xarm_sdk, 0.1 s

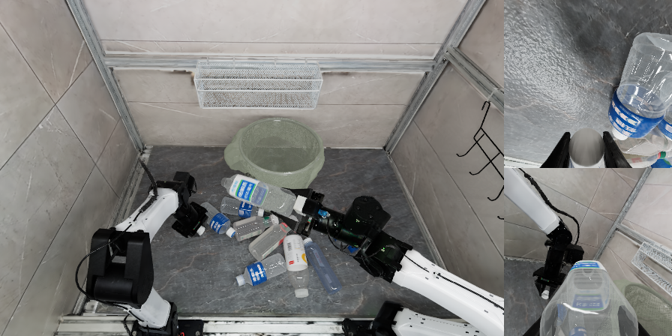R 223 -1 352, 44 90 2, 80 -40 45, 57. L 286 240 82, 4 -23 -97, 82 -55 16, 28. Camera -115 74 874, 65 -1 -76, 0 -100 1
right.set_servo_cartesian([223.0, -0.9, 351.9, 88.0, -63.3, 155.6])
right.set_gripper_position(526)
left.set_servo_cartesian([286.0, 240.2, 81.8, 170.5, 9.4, 54.9])
left.set_gripper_position(261)

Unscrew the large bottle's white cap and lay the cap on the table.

right.set_servo_cartesian([239.7, -7.1, 365.6, 95.9, -70.2, 144.4])
right.set_gripper_position(158)
left.set_servo_cartesian([286.7, 259.0, 71.8, 170.5, 3.4, 54.3])
left.set_gripper_position(0)
